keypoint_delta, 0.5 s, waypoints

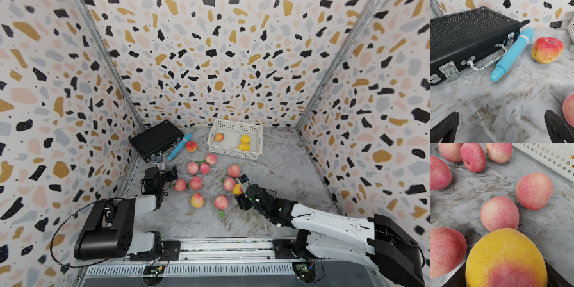R 138 701 280, -37 68 63, 85 -2 53, 69. L -255 709 420, -3 42 91, 100 -5 6, 94. Camera 790, 1 77 64, 100 -2 0

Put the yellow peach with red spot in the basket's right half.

R506430642545507530512495496 L500500500
